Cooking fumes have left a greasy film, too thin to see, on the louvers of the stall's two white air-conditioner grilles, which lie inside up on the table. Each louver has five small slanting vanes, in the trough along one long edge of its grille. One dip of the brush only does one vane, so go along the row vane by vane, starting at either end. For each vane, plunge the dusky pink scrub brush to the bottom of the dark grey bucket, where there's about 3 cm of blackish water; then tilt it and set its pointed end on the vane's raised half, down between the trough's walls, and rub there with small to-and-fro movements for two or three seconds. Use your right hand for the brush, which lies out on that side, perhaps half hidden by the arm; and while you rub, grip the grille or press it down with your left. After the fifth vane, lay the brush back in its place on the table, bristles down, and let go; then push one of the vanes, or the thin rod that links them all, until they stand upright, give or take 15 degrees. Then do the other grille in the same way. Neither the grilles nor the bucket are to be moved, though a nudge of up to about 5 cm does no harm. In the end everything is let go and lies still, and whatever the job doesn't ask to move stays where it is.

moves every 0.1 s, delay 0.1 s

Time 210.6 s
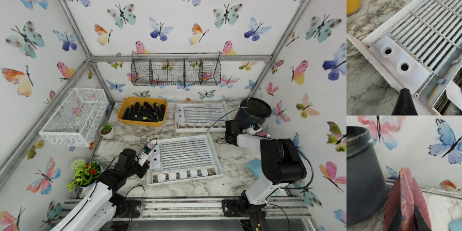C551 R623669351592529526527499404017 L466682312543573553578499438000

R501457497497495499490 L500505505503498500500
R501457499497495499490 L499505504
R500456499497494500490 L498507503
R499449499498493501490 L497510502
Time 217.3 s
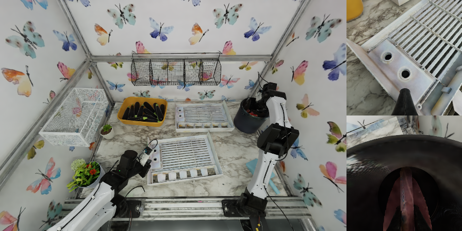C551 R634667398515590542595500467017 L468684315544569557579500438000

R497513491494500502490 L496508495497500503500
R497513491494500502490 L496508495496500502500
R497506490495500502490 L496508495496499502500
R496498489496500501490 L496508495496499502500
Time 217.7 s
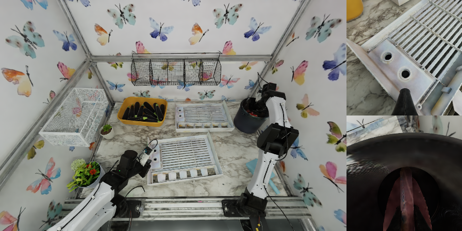C551 R634668398515590542595500467017 L468684315544569557579500438000

R496497489497500501490 L496508495496500502500
R496498489497500501490 L496508495496500503500
R497498489497500501490 L496508495497500503500
R496498489496500501490 L496508495496500502500
R496498489496500501490 L496508495496499502500
R496498489497500501490 L496508495496499502500
R497498489497500501490 L496508495496500502500
R497498489497500501490 L496508495497500503500
R497497491497500501490 L496508495496500503500
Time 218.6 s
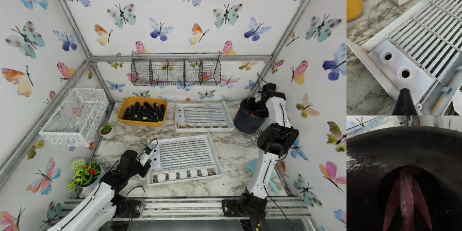C551 R634668397514590540595500467017 L468684315544569557579500438000

R497497493 L496508495496500502500
R498497495 L496508495496500502500
R499497498 L496508495496499502500
R500498500 L496508495496499502500
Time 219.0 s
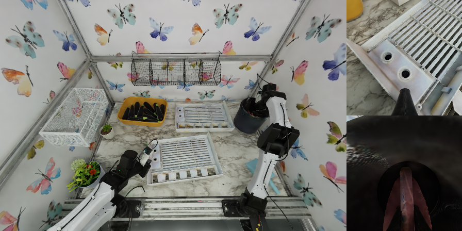C551 R633668395513592538595500467017 L468684315544569557579500438000

R501498501 L496508495496500502500
R501498501 L496508495496500503500
R501498501 L496508495497500503500
R500498502 L496508495496500502500
R501498502 L496508495496499502500
R501498501 L496508495496499502500
R501498501 L496508495496500502500
R501498501 L496508495497500503500
R500498502 L496508495497500503500
R500490500502500499490 L496508495496500502500
R499482499504500499490 L496508495496499502500
R499463495507500498490 L496508495496499502500
R498448492509500497490 L496508495496500503500
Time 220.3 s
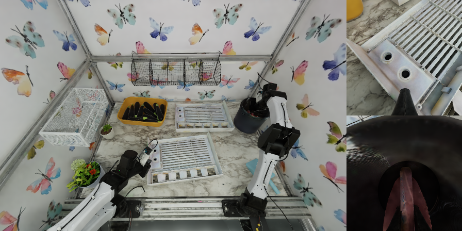C551 R633664395514590541595500467017 L468684315544569557579500438000

R496437488512500496490 L496508495497500503500
R495434486513500495490 L496508495497500503500
R493434484514500495490 L496508495496500502500
R493438484515500495490 L496508495496499502500
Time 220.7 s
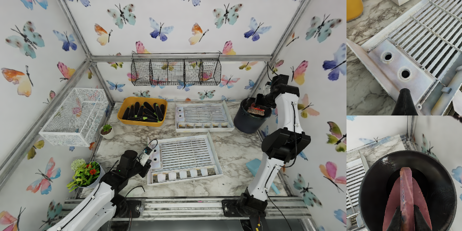C551 R632639390519582554595500467017 L468684315544569557579500438000

R489453482512500496490 L496508495496500502500
R487464483510499496490 L496508495496500502500
R483477483508499497490 L496508495497500503500
R478484485506498498490 L496508495496499502500
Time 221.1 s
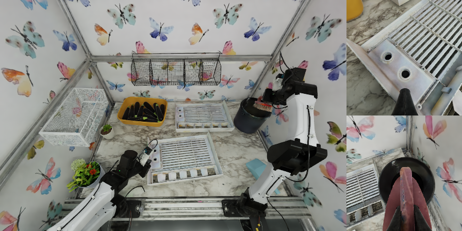C551 R628623380521575563595500468017 L468684315544569557579500438000

R473492484504497498490 L496508495496499502500
R472496484503497499490 L496508495496500502500
R472501482502498499490 L496508495497500503500
R473503482502498500490 L496508495497500503500
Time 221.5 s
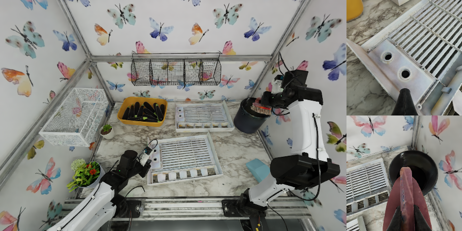C551 R618620371519574564596500472017 L468684315544569557579500438000

R473504482 L496508495496500502500
R473504482502499500490 L496508495496499502500
R473506483501499500490 L496508495496499502500
R474509483500498500490 L496508495496500502500
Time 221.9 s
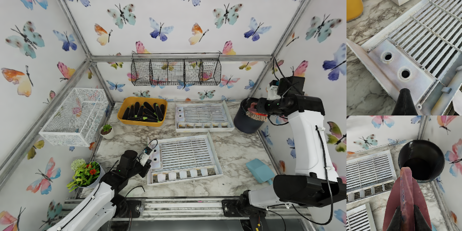C551 R607619359515574565597499478017 L468684315544569557579500438000

R474513481499498501490 L496508495497500503500
R474519480498498501490 L496508495497500503500
R473521479497498501490 L496508495496500502500
R473522480496498501490 L496508495496499502500
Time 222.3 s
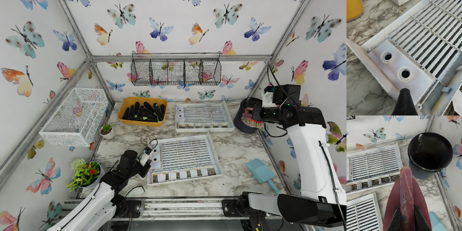C551 R597621348511574566599500483017 L468684315544569557579500438000

R473523481496498501490 L496508495496499502500
R474524481496498501490 L496508495496500503500
R474525480495498500490 L496508495497500503500
R474525480495498500490 L496508495497500503500
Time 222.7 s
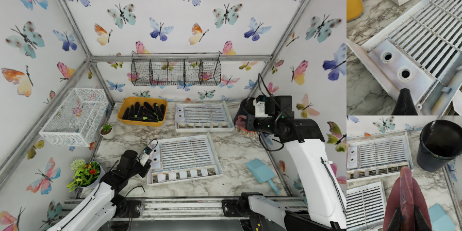C551 R588624340506576565599500490017 L468684315544569557579500438000

R473524480495498500490 L496508495496500502500
R474525479495499500490 L496508495496500502500
R474525479495499500490 L496508495496499502500
R475526479495500499490 L496508495496499502500
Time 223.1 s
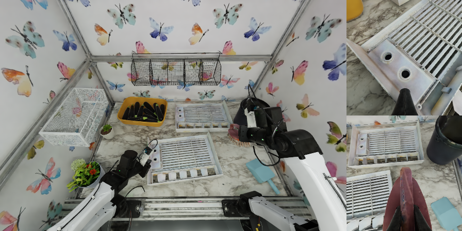C551 R578628329500577563600501498017 L468684315544569557579500438000

R475526479494501499490 L496508495496500502500
R475526479494501499490 L496508495497500503500
R475526479495502498490 L496508495497500503500
R476526478495502498490 L496508495496500502500
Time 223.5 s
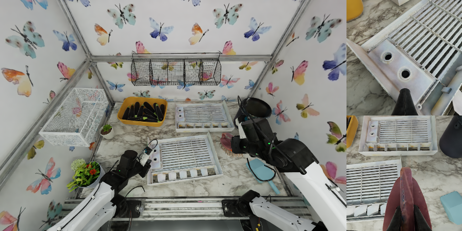C551 R567633319494579560600503507017 L468684315544569557579500438000

R476525478495502497490 L496508495496499502500
R477525479495503497490 L496508495496499502500
R477525479496504496490 L496508495496500503500
R477526478496504496490 L496508495497500503500
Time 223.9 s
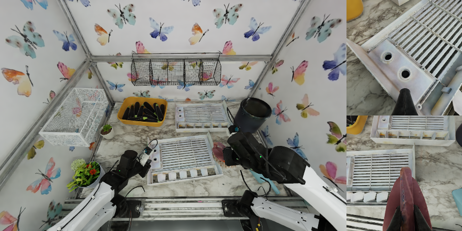C551 R556638308486582556599506515017 L468684315544569557579500438000

R476526478497504495490 L496508495497500503500
R478525481497504494490 L496508495496500502500
R486521489499506494490 L496508495496499502500
R491522494500506494490 L496508495496499502500
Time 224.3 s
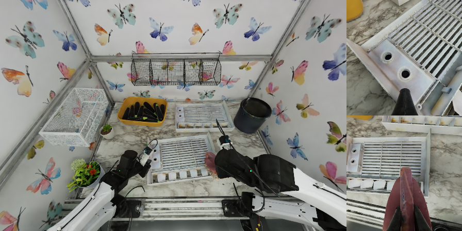C551 R548642299482584551598508520017 L468684315544569557579500438000

R494523496501506493490 L496508495496500502500
R493525496501504492490 L496508495497500503500
R492523498502504493490 L496508495496500503500
R494519502503504493490 L496508495496500502500
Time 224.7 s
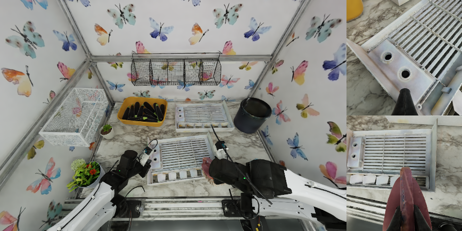C551 R545646294483586549598508520017 L468684315544569557579500438000

R497518505503504494490 L496508495496499502500
R498518507504504494490 L496508495496499502500
R499520507504504493490 L496508495497500502500
R499519506504503493490 L496508495497500503500
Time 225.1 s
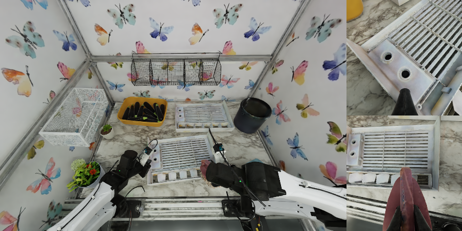C551 R544649293483586549598508519017 L468684315544569557579500438000

R499518506504503494490 L496508495496500503500
R499517506504503494490 L496508495496500502500
R500514507504503494490 L496508495496500502500
R501511507504503494490 L496508495496499502500
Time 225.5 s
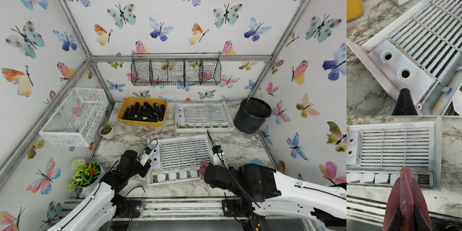C551 R543652293483586548598508519017 L468684315544569557579500438000

R501510508504502494490 L496508495496499502500
R502510507504502493490 L496508495496500502500
R502510507504502493490 L496508495497500503500
R503510507504502493490 L496508495496500503500
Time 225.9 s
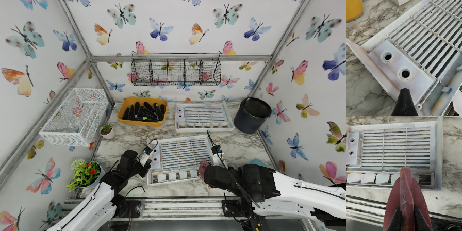C551 R543652293483586549598509518017 L468684315544569557579500438000

R503509506503502493490 L496508495496500502500
R502506504502502495490 L496508495496499502500
R501502503502501498490 L496508495496499502500
L496508495496500503500
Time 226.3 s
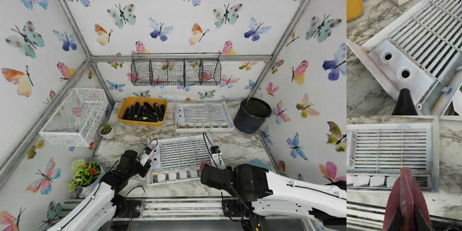C551 R543654295489585551598503517017 L468684315544569557579500438000

L496508495497500503500
L496508495497500503500
L496508495496500502500
L496508495496499502500
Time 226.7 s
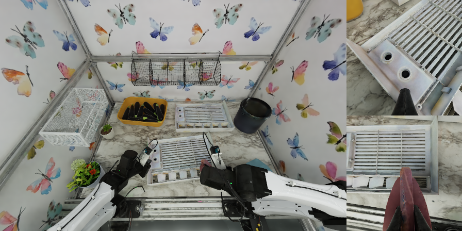C551 R543654295489585552599502517017 L468684315544569557579500438000

R501505499 L496508495496499502500
R501509500 L496508495496500502500
R501512500 L496508495497500503500
R500512501 L496508495497500503500
R498510501 L496508495496500502500
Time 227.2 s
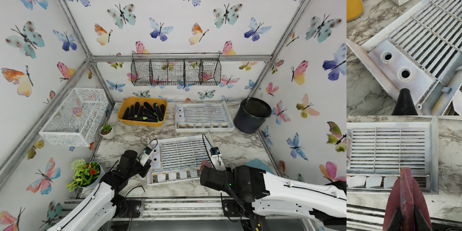C551 R544657295490585552599501517017 L468684315544569557579500438000

R498509502 L496508495496499502500
R498508502499500501490 L496508495496500502500
R498508502 L496508495496500503500
R498506501 L496508495497500503500
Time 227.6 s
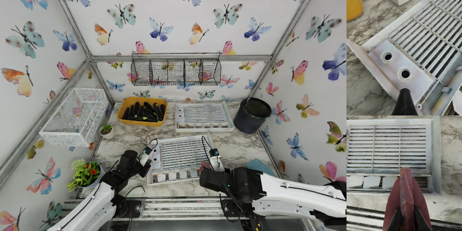C551 R544661295490585552599502517017 L468684315544569557579500438000

R499506501 L496508495496499502500
R499504501 L496508495496499502500
R499503500 L496508495496500503500
R498504507 L496508495497500503500
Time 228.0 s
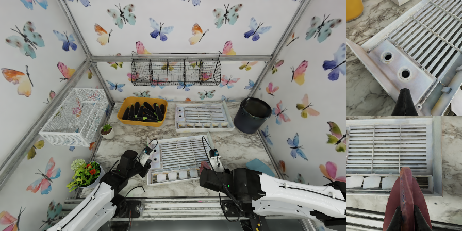C551 R544661295489585552599502516017 L468684315544569557579500438000

R496505513 L496508495497500503500
R496504504 L496508495496500502500
R495503490498497500490 L496508495496499502500
R495502480498497500490 L496508495496499502500
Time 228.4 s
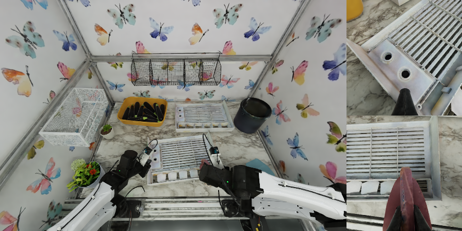C551 R544662297490584553599502515017 L468684315544569557579500438000

R498502477 L496508495497500503500
R500503489496500500490 L496508495497500503500
R501504503495501500490 L496508495496500503500
R500505512495501500490 L496507495497500502500
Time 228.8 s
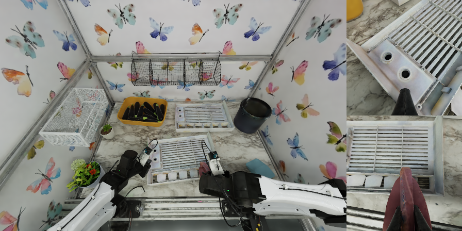C551 R543661294488583554598503517017 L468684315544569557579500438000

R499506517495500499490 L496506496497499502500
R496505503496497499490 L497506496497500502500
R495504489496495499490 L496506496497500502500
R495503479497496499490 L496506496497500502500
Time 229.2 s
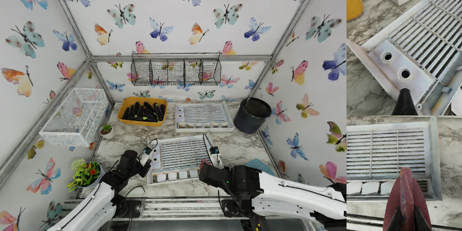C551 R544662297490584553599503515017 L468684315544569557579500438000

R498503475497498499490 L497506496497500502500
R501504489496500499490 L497506496497500502500
R502505503495502500490 L497506496497500502500
R501506512495501500490 L496506496497499502500
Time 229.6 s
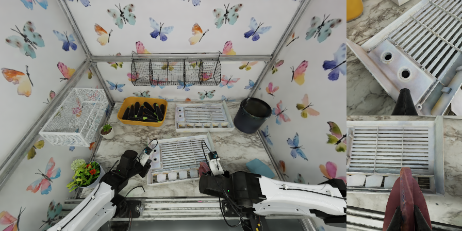C551 R543661294488583554599503517017 L468684315544569557579500438000

R499506517496499499490 L497506496497499502500
R497505503496497499490 L497506496497499502500
R495503489497495499490 L496506496497500502500
R495502480497496500490 L496506496497500502500
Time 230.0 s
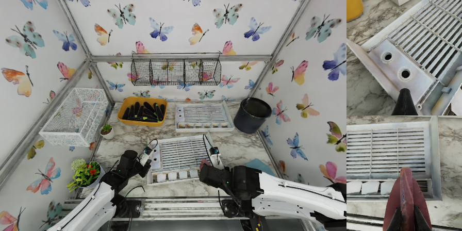C551 R544662297490584554599503515017 L468684315544569557579500438000

R497502476497498499490 L497506496497500502500
R499503489496500500490 L497506496497500502500
R500504502495501500490 L496506496497499502500
R500505511494501500490 L497506496497499502500
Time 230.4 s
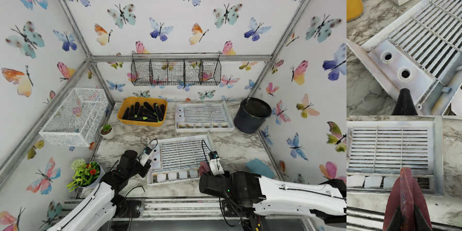C551 R543661294488583555598502517017 L468684315544569557579500438000

R499505516495500500490 L497506496497500502500
R496504503496497499490 L496506496497500502500
R494503489497495499490 L496506496497500502500
R495493487497496499490 L497506496497499502500
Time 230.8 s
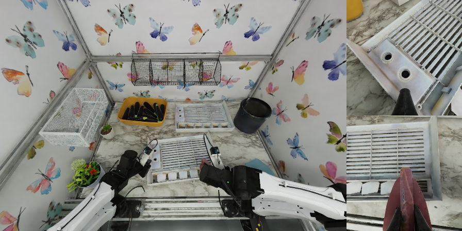C551 R544662297489584554599503515017 L468684315544569557579500438000

R498483491497498499490 L497506496497500502500
R504466499497501500490 L496506496497499502500
R508452505 L496506496497500502500
R517457513498503499490 L496506496497499502500
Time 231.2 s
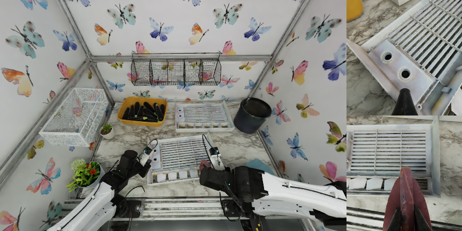C551 R543653296488583554599505516017 L468684315544569557579500438000

R527468519498503497490 L497506496497499502500
R532480521498502495490 L496506496497499502500
R532483521498500495490 L496506496497500502500
R528481523500499498490 L496506496497500502500
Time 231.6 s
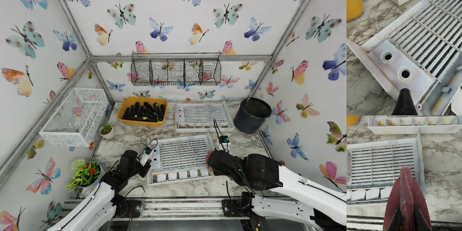C551 R553645305496583556600502505017 L468684315544569557579500438000

R525481525500498499490 L497506496497500502500
R523481526501498500490 L496506496497499502500
R519479529502497501490 L497506496497499502500
R517478530503497503490 L497506496497500502500
